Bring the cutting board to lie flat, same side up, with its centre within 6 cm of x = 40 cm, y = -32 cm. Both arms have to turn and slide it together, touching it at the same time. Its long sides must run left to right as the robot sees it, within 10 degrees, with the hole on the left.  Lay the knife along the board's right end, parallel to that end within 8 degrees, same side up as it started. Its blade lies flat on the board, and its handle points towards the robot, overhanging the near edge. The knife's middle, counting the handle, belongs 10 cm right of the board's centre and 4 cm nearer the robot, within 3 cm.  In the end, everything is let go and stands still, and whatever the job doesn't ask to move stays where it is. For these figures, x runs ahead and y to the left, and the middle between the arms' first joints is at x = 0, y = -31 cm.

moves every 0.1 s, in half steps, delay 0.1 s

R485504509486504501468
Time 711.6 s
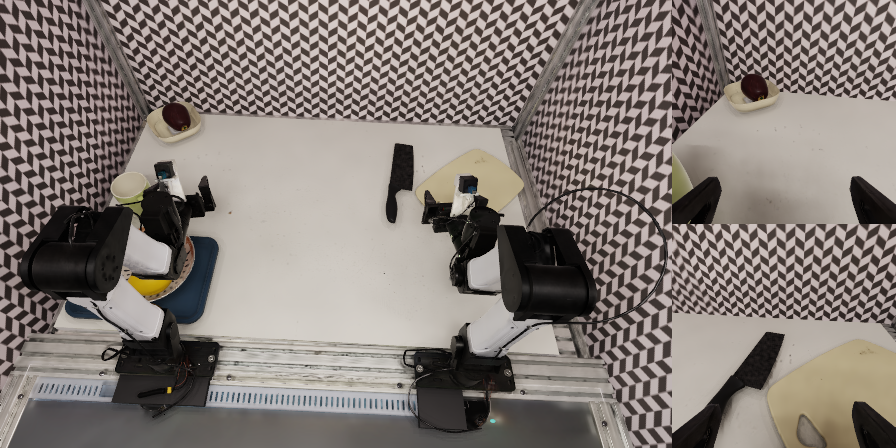C558 R567682393490518598599500510088 L412683400490518598599497511088

R470508520473508501469
R459508529461512502483
R463512531457518503500
R473534524447524503500
R476548518441526503500
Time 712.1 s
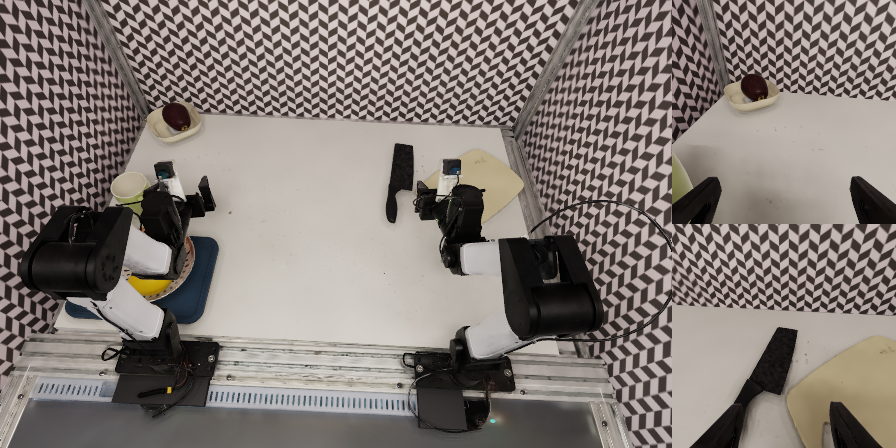C558 R557681400491534593600502509058 L412683400490518598599497511088

R477550516441526503500
R477552513440526501500
R476560508439526499500
R476558506439526499500
R476554506442524500500
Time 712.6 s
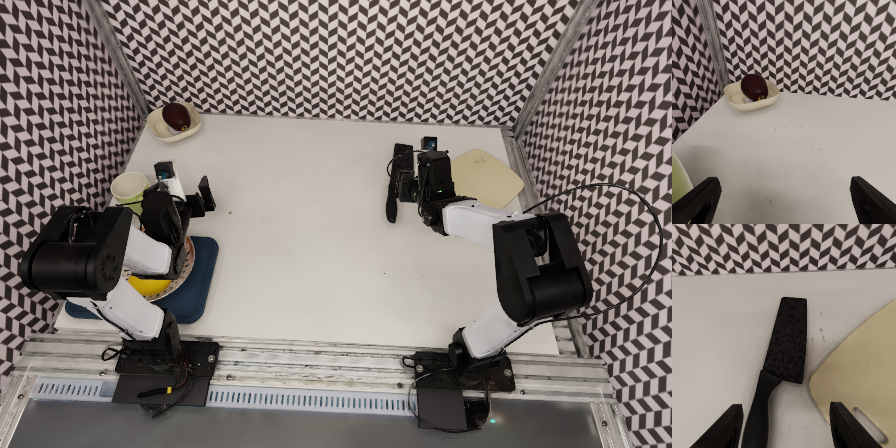C558 R549685406498559581600505499058 L412683400490518598599497511088

R477550503443524499500
R489540493458520497500
R491538489460518498500
R495536486463516498500
R490530497466516499500
